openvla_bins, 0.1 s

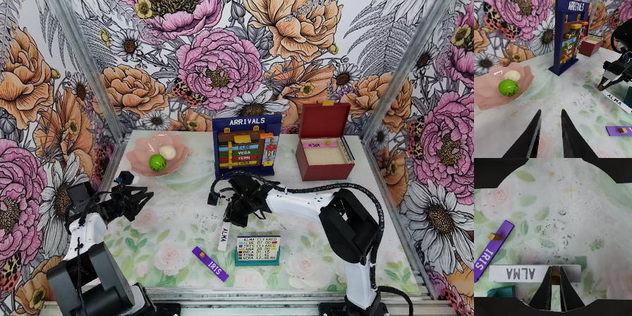R -36 209 912, -55 48 69, 14 -75 64, 11. L -287 111 831, 61 -30 73, 75 51 -41, 26. Camera 887, 2 -65 -76

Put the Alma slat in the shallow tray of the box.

146 116 129 127 140 143 0 128 128 128 128 128 128 73
